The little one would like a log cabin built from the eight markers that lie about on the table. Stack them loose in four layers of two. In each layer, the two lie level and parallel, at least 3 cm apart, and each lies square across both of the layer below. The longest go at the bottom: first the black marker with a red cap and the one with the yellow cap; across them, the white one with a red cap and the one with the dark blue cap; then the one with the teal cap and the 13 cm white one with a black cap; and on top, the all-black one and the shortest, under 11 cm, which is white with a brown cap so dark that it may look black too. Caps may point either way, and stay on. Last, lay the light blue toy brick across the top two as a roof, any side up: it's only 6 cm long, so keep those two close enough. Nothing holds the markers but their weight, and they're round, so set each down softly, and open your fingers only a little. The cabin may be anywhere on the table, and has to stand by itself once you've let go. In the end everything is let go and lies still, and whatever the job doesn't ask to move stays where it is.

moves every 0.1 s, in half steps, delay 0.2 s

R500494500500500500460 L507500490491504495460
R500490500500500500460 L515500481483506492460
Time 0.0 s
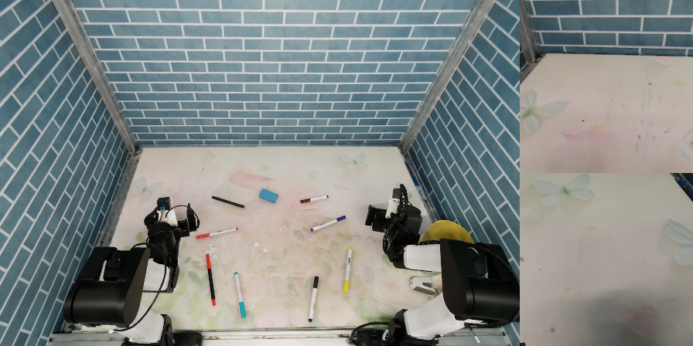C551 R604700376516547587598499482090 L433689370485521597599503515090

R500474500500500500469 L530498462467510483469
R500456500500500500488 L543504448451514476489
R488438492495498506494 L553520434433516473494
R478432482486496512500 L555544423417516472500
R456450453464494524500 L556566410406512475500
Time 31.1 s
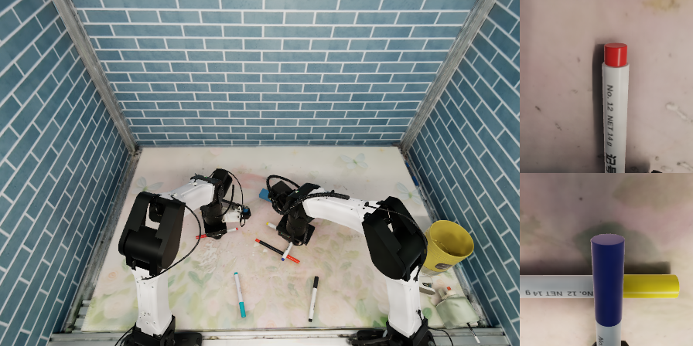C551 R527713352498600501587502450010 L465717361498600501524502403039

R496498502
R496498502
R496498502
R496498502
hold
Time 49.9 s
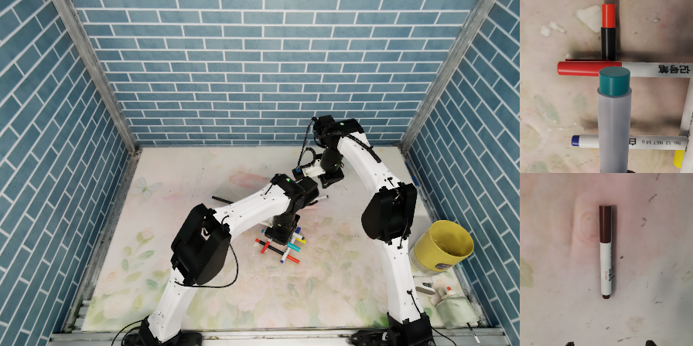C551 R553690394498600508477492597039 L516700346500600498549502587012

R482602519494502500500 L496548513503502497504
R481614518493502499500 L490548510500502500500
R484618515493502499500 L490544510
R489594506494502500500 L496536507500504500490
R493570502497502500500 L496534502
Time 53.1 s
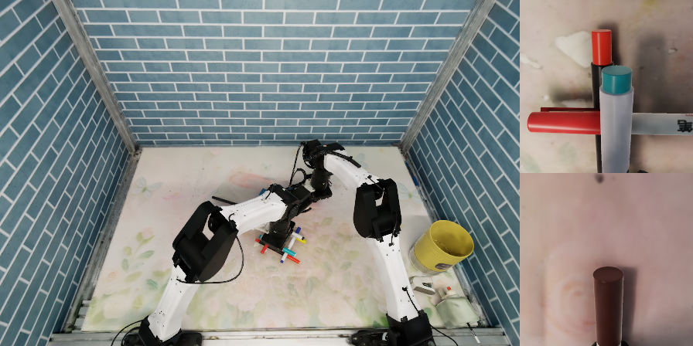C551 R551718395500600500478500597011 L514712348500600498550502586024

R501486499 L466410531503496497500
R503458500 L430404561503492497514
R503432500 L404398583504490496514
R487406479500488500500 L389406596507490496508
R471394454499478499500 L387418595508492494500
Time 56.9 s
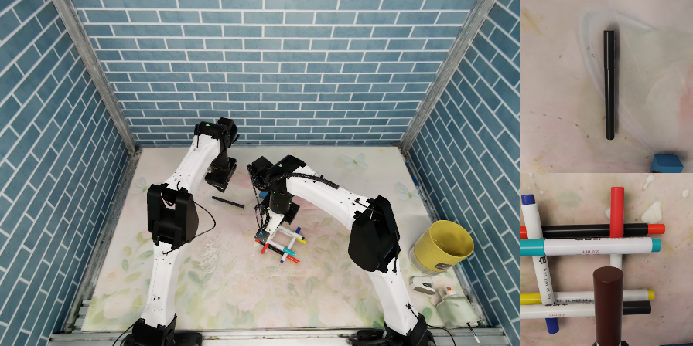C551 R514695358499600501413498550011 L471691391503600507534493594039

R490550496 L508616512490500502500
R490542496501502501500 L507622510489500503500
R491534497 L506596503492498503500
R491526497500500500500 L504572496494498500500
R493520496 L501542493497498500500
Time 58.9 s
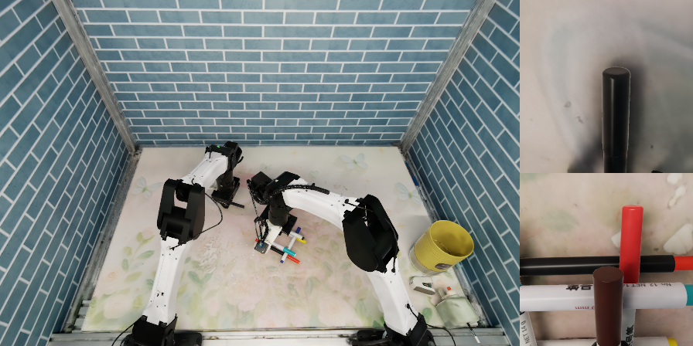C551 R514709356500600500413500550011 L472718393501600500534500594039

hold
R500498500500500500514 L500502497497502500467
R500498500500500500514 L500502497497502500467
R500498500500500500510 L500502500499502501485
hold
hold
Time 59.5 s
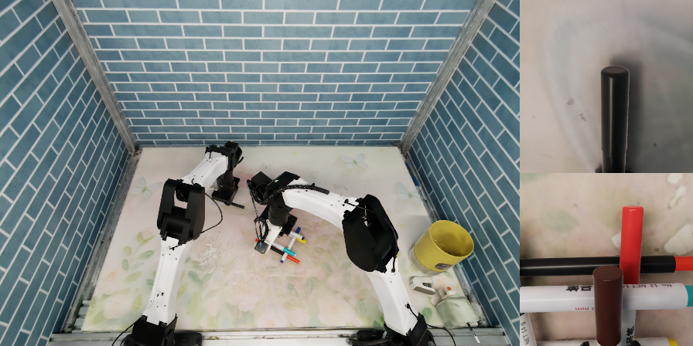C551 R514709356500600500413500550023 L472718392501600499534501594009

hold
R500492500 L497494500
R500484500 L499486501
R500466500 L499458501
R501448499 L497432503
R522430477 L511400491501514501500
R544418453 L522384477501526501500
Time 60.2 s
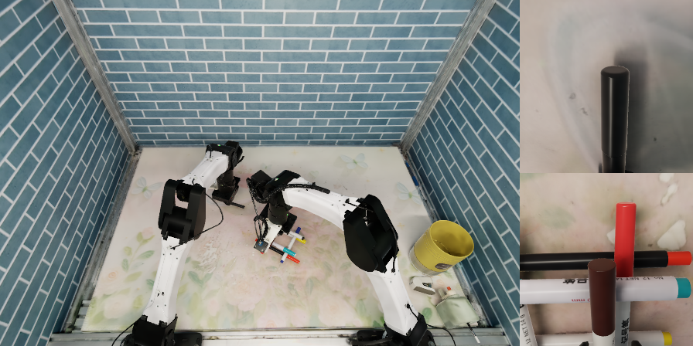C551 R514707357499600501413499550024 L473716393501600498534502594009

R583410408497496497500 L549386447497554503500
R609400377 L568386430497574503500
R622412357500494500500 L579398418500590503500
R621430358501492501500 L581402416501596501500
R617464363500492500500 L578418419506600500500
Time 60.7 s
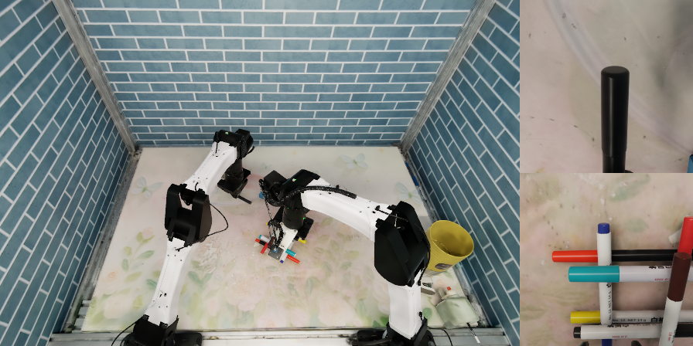C551 R524696346501600499413502550024 L480702389500600497552502585009

R616488367499494499500 L577436427507600498500
R591498396 L575450431507600496500
R568498424500496500500 L578458436508600494500
R535498459 L580462438510600493500
R520500478 L584460439511600491500
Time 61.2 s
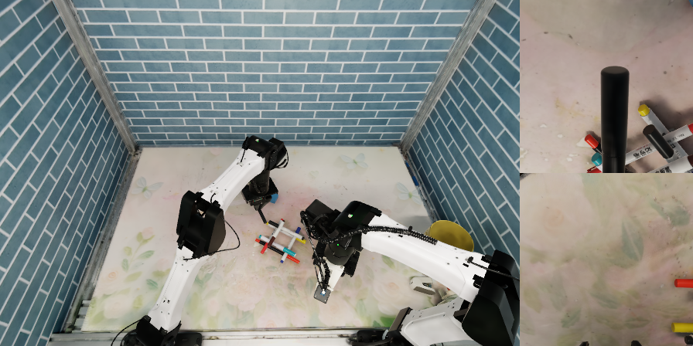C551 R548687317500600500411500546024 L501694370497600494595505532009

R510500490 L586460443512598490500
R508500491 L584462447511596488500
R508500491 L567476464511576488500
R508500491 L550490481511560488500
R508500491 L528500499510536490500
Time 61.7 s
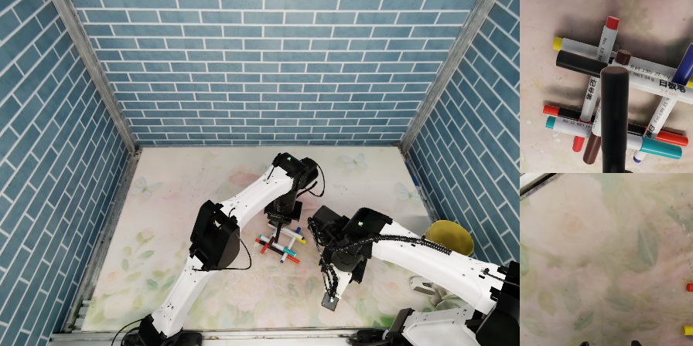C551 R550687314500600500411500545024 L518695355494600494595504471009

R505498494 L513500509510518490500
R503498497 L509488517511508488500
L511476518512504487500
L512464519512502487500
L511460518512500487500
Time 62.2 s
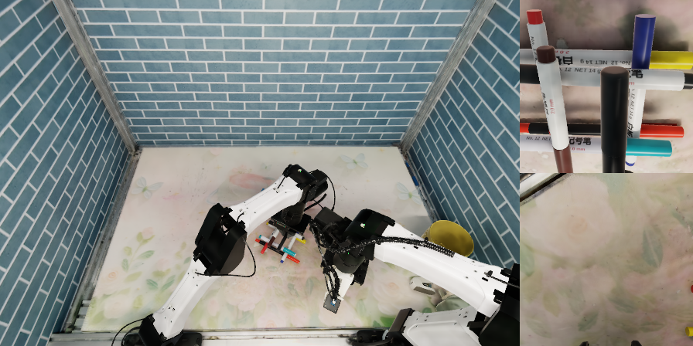C551 R551687314500600500411500545024 L522700350493600493588503452009

L508460515511500488500
L506460517511500488500
L506462514511500488500
L503470511508500491500
L500486508504500496500
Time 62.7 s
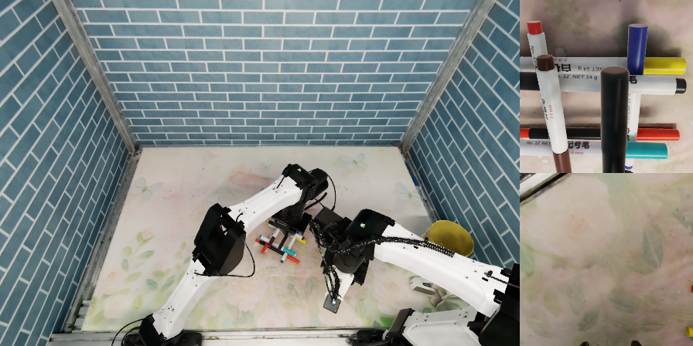C551 R551687313500600500411500545024 L523698352496600496587502451009

L496504504
L496512502
L499512499
L498512496
L500512497
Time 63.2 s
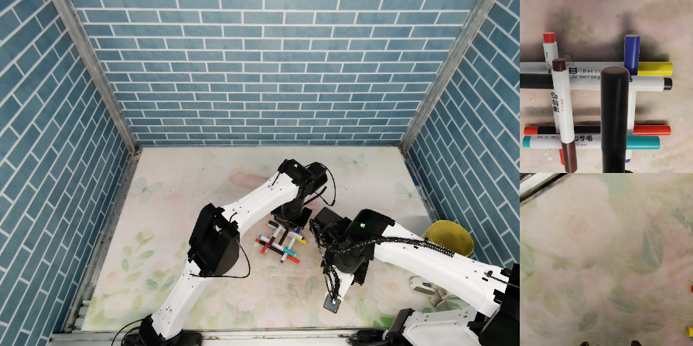C551 R551687313500600500411500545024 L523694353500600500587500451009

L500512497
L500510497
L500510497
L501510499
L500510500
L500508500
L501504499
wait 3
L510510507504500496500
L520522513508500491500
L517540505505500494500
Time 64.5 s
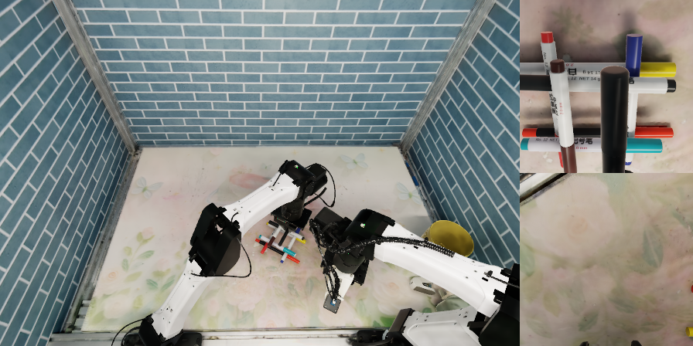C551 R551687313500600500411500545024 L523695353499600499587501451009

L515544498505502494500
L511538494504502496500
L512530490504502496500
L514512494505502494500
L513504498505500494500
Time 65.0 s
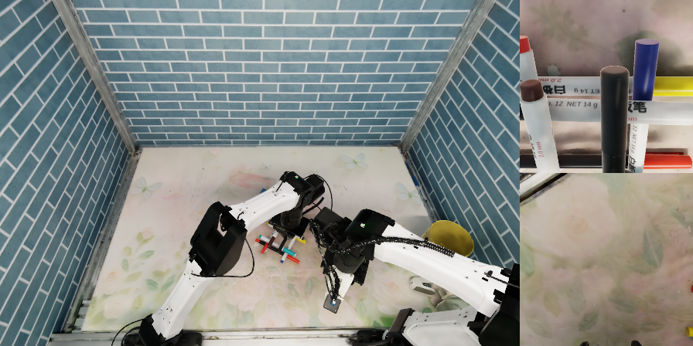C551 R551687313500600500411500545024 L523707352497600497587501451009

L508498500505500494500
L506500497
L504500496
L504500496501500499500
L504500496
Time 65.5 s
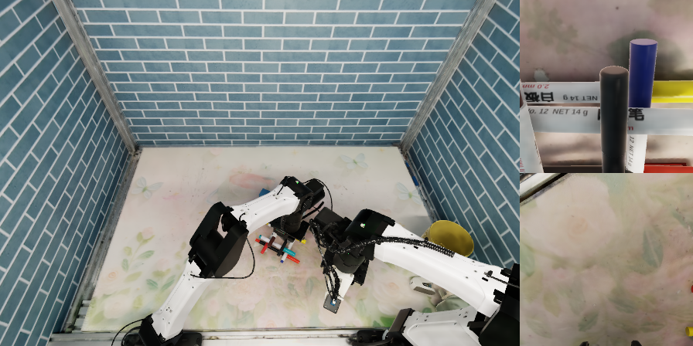C551 R551687313500600500411500545024 L523709351498600498587501450009

L504500496
L504500496
L504500496
L504500496
L504500496
L503500497
L503500497
L503500497
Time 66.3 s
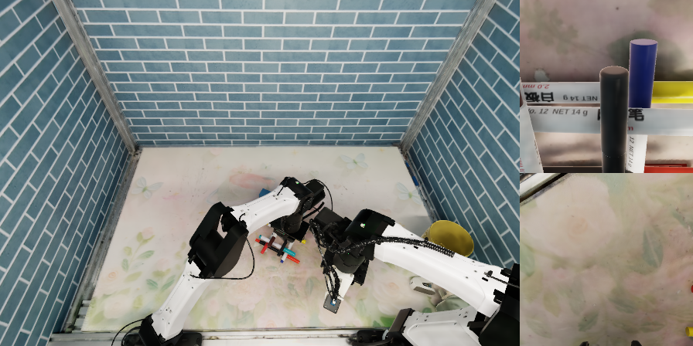C551 R551687313500600500411500545024 L523709351497600499587502450009

hold
L501500499499500499514
L501500499499500499514
L501498499500500500509
L500494503
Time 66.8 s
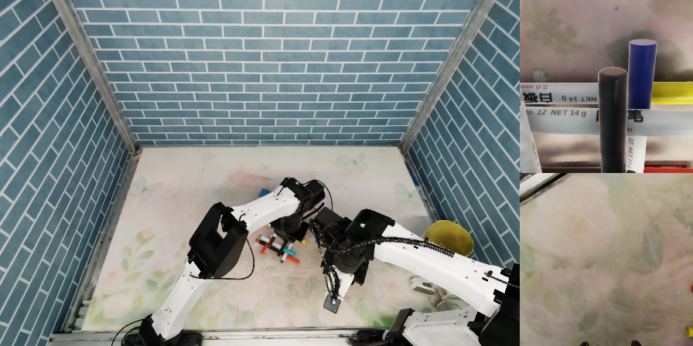C551 R551687313500600500411500545024 L523710351498600499587502450017

L497494506
L497494506
L499486507
L499480507
L500458506
L497440503
L487422520503498500500
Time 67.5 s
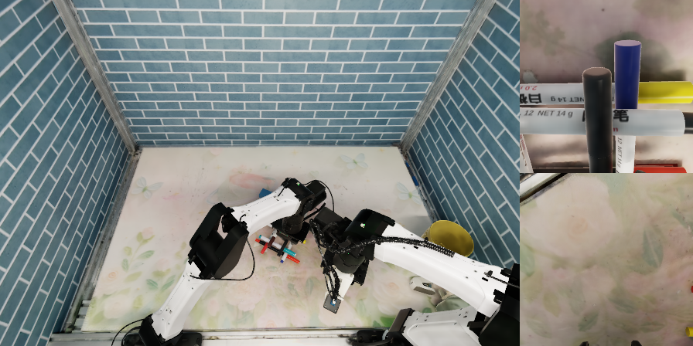C551 R551687313500600500411500545024 L525709351499600499586500450022

L473416538506498497500
L450432571511498494540
L430446604517496491540
L421458629524496486540
L429458641532498483528
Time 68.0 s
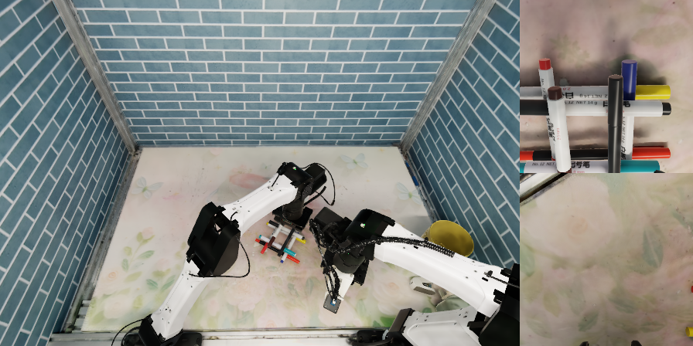C551 R551687313500600500411500545024 L523697358504600504587498451051

L444458642539502482518
L454460637543504483500
L469462613539506487500
L476466590532506492500
L488470557524506495500
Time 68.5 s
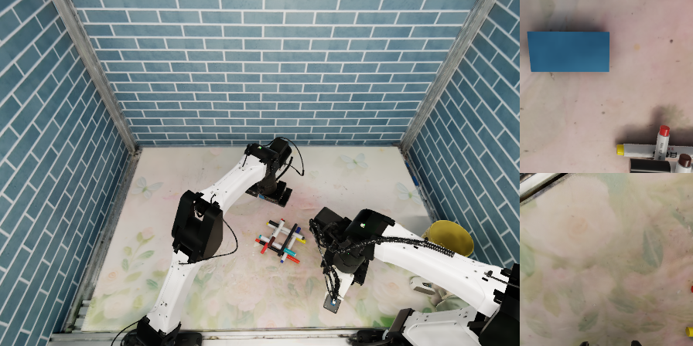C551 R551687313500600500411500545024 L509696383511598517590498457089

L497474535518504498500
L501476525515504498500
L499478521513502498500
L498480517511502500500
L496480516508502500500
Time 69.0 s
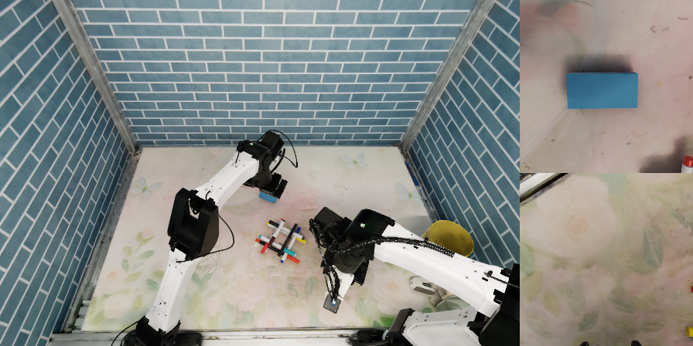C551 R551687313500600500411500545024 L507694390514596525589499455089

L496482513508502500500
L496482510507500498500
L497482509507500498500
L496484504
L497490500
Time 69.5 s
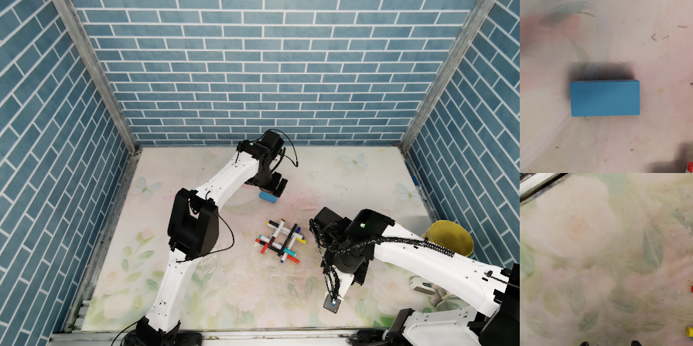C551 R551687313500600500411500545024 L507694391514595527589500454089

hold
L500506497
L500510497
L500508497
L500508497
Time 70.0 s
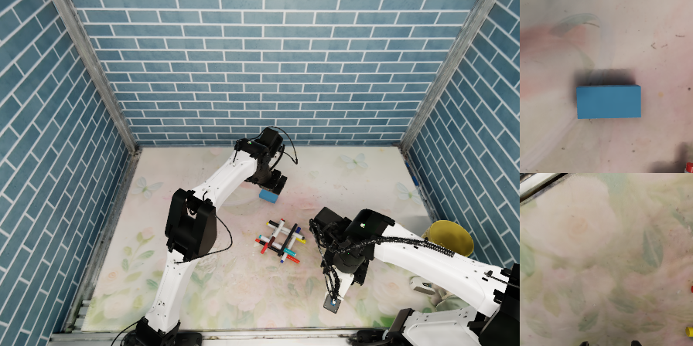C551 R551687313500600500411500545024 L507691392515594530589501454089

L500508497
L500506497
L499506499
L500506500
L500504500
L502520504496500502500
L504536507494498503500
L506568514490498505500
L511598521486498506500
L512614528486498506500
L515612531490498505500
L512588525494498503500
L511564524
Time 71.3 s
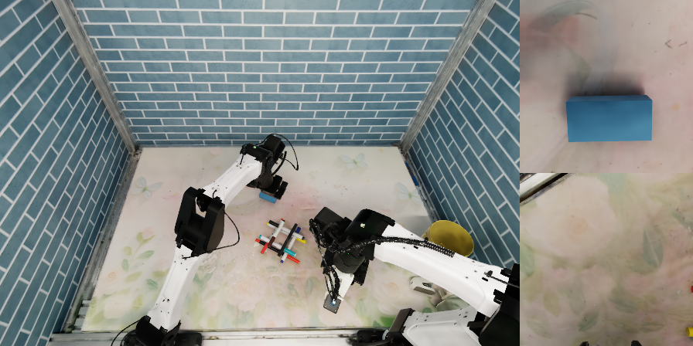C551 R551687313500600500411500545024 L508704394511596524589501454089

L511542521
L509534519
L506534514500498500500
L503538508
L502534507
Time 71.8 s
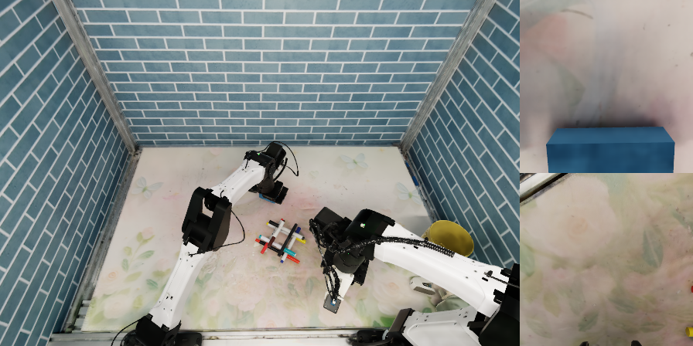C551 R551687313500600500411500545024 L509713397511597523589501454089

L502528504
L500522506
L500522506
L502522504
L502522504
L502520504
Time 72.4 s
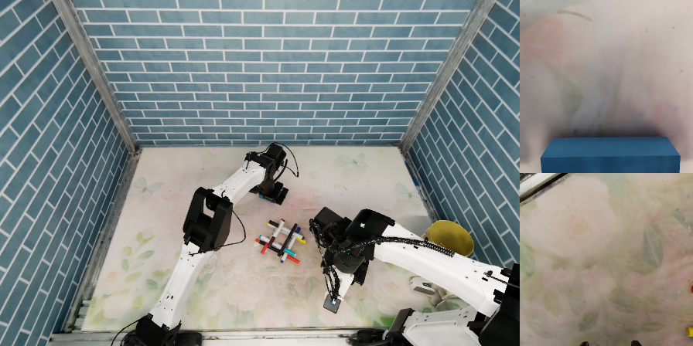C551 R551687313500600500411501545024 L509715397511597523589501454089

L500512503
hold
hold
hold
L499500501500500500467
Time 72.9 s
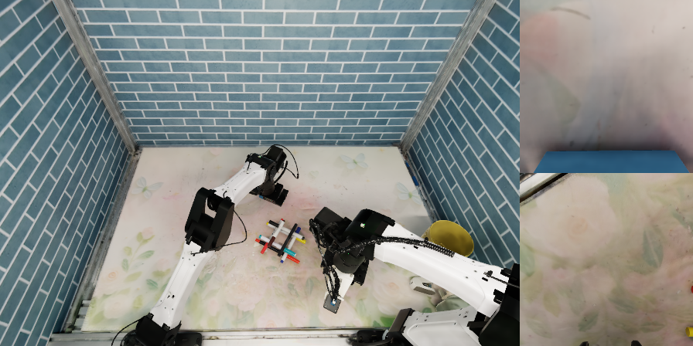C551 R551687313500600500411501545024 L509718397510597522589501455089

L500500500500500500467
L500500500500500500482
L500500500499500499493
L500500500499500499493
L500500500500500500493
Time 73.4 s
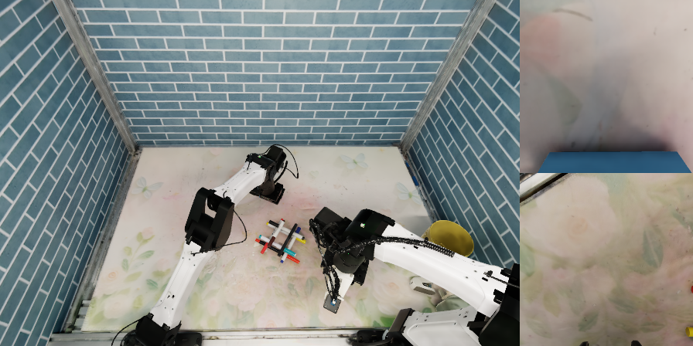C551 R551687313500600500411501545024 L509718398510597522589501455063

L500494494
L498486493
L495448485
L491410475
L494368442499502499490
L501328414
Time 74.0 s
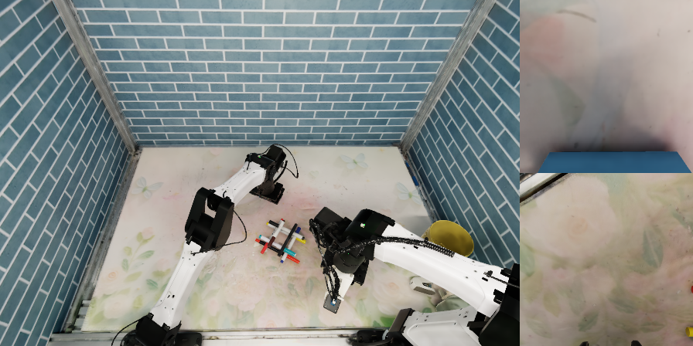C551 R551687313500600500411501545024 L509717397509597521589501455063

L521320366504506496490
L539338329503508497490
L553392308500508500490
L553436314497506500490
L532490360
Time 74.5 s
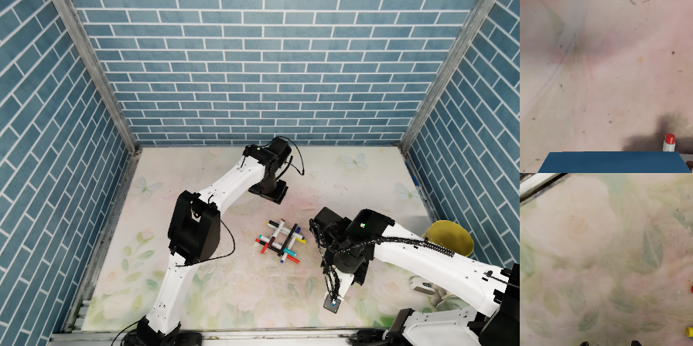C551 R551687313500600500411501545024 L511692378511597522588501453063

L518516405500498500490
L506518459506494497490
L502506489510494495490
L506484503512496492490
L506472503510498493490
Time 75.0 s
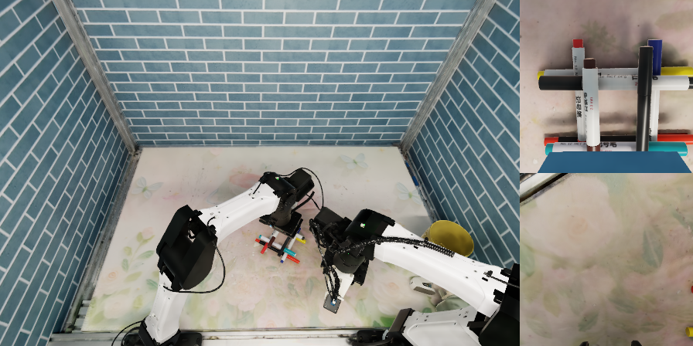C551 R551687313500600500411501545024 L517694354508598516586501449063

L501470499508500494490
L500470494507502496490
L500470494507502496490
L498470493507502496490
L498474493506502497490
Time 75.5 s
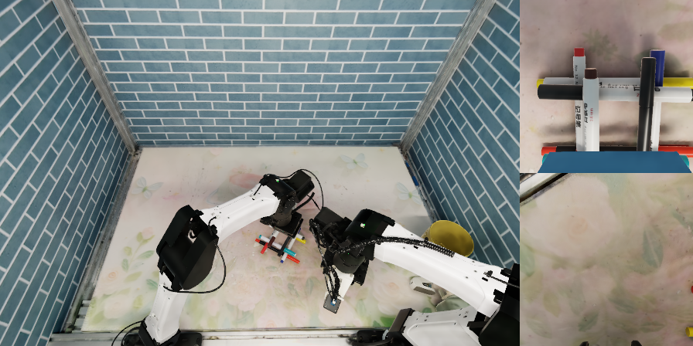C551 R551687313500600500411501545024 L518696355509598519587501451063

L498484496
L500498497
L500506497
L500506497
L500506497
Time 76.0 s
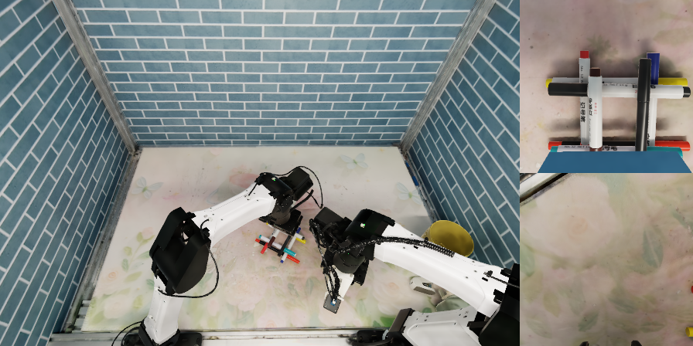C551 R551687313500600500411501545024 L518691355511597522587501451063

L500506497
L500506497
L499504499
L499504499
L500504500
hold
L507512507503500497490
L516522512505500494490
L517540511
L516548509503502497490
L516552507
L513552507500502500490
